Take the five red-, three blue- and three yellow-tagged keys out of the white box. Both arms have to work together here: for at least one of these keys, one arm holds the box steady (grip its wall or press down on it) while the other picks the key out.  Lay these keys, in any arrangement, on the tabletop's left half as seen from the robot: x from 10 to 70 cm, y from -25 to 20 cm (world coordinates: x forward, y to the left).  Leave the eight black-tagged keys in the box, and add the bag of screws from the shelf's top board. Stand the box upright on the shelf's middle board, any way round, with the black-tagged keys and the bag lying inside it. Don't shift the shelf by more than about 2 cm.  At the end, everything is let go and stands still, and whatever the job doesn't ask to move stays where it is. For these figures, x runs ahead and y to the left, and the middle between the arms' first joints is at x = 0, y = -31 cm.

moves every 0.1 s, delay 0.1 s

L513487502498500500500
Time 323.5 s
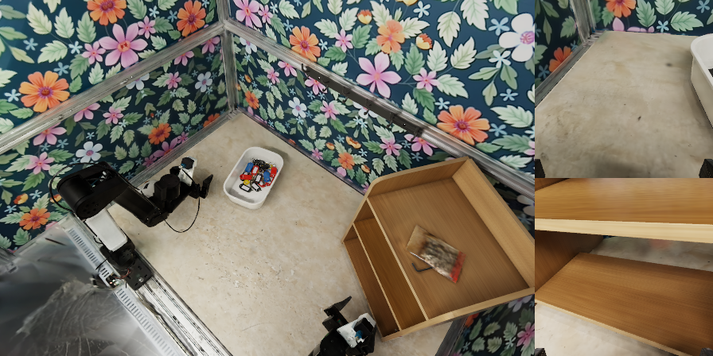C556 R567722293572522566564519425092 L443729414539528587590508457092

L526475505496500501500
L531472507489501501494
L528480507483500503494
L516504503475499508490
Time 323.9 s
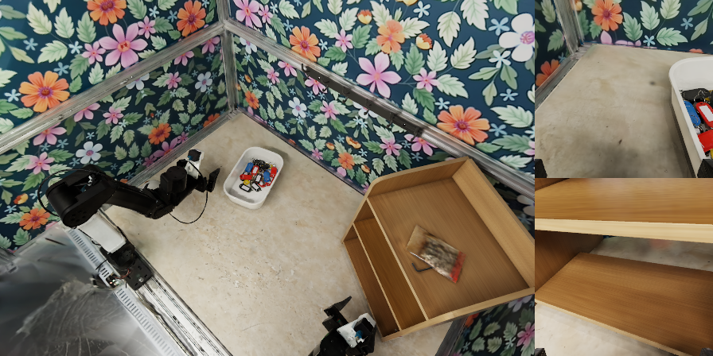C556 R567722293572522566564519425092 L452719416542529586589504455088

L512521498470501511493
L512524494468502510491
L512522494468502509494
L513521494468502509491
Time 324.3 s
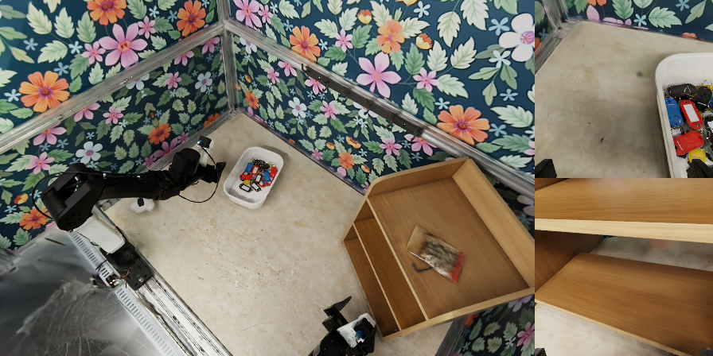C556 R567722293572522566564519425092 L458718419541550576589499454076

L511521493468502509494
L509519493469502509491
L508516493469501508494
L508515493469501508491
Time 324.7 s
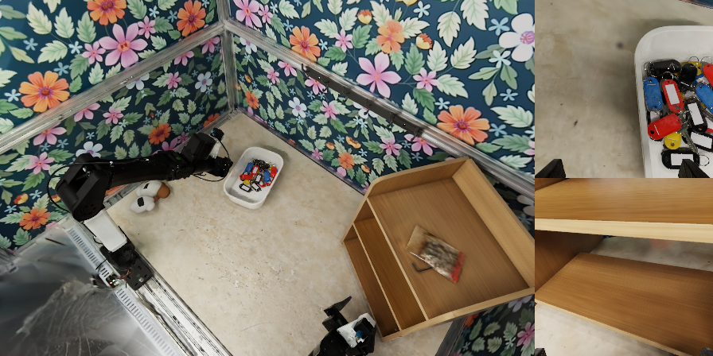C556 R567722293572522566564519425092 L465721419539571558587491452065

L509513492470501508494
L506512491471501508491
L504512490473501507494
L500510489477501507500
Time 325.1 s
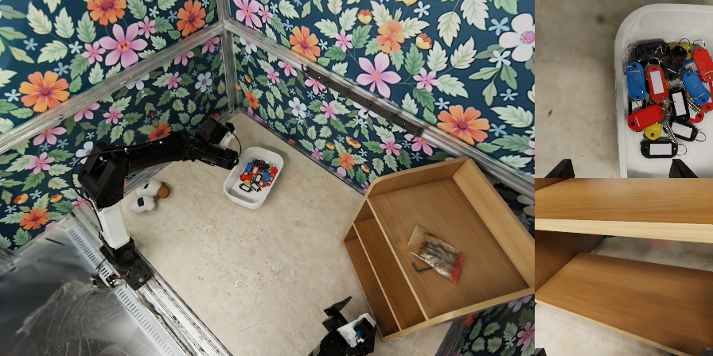C556 R567722293572522566564519425092 L471722420536585538587484454054

L496509489483500505500
L496507490484500505493
L498505493485500504493
L502503498485500504500
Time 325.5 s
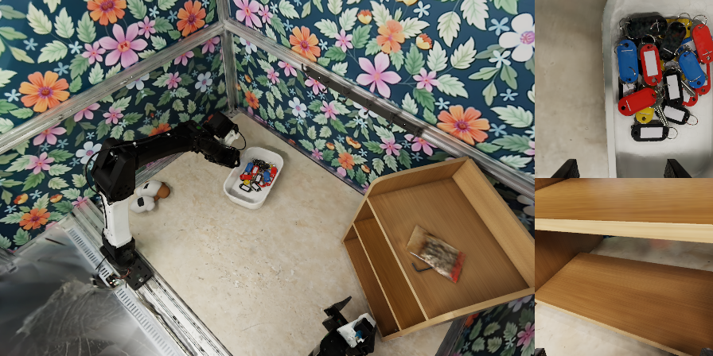C556 R567722293572522566564519425092 L472724419533591524587480455048

L502504497484500504500
L498504494487500504500
L495504493490500504500
L492504492493499504500
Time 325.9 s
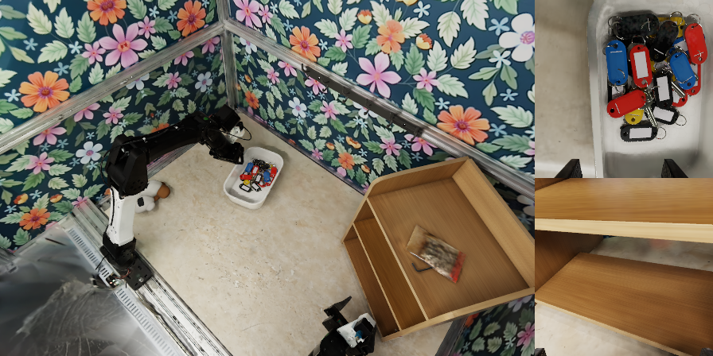C556 R567722293572522566564519425092 L475724420532594514587477457047

L494502496496499503500
L495502498497499502500
L496502499497499501500
L497502500
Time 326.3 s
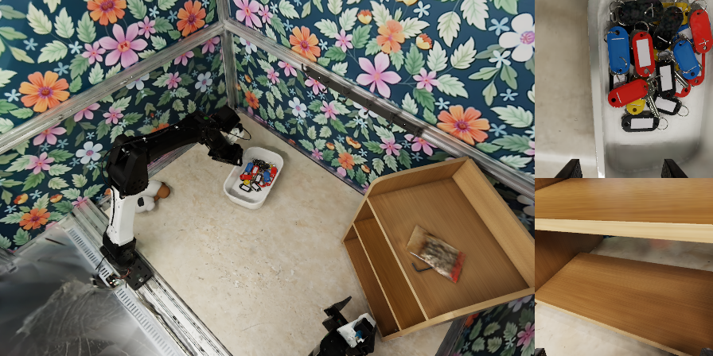C556 R567722293572522566564519425092 L474725418530595511587477457047

L497501500
hold
hold
hold
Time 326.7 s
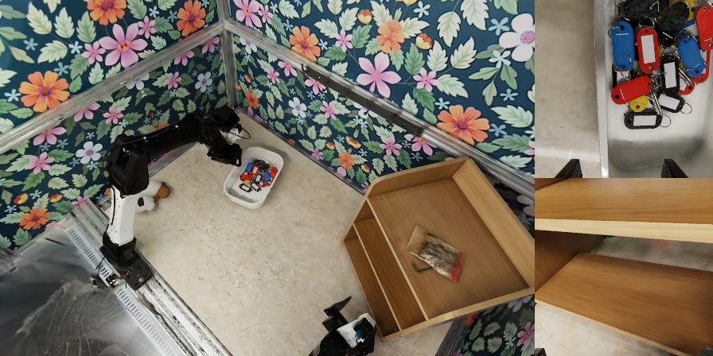C556 R567722293572522566564519425092 L473725418529595509588477458047

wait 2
L499509499
L497518498
L497529498
L498533499
L502532503503501499500
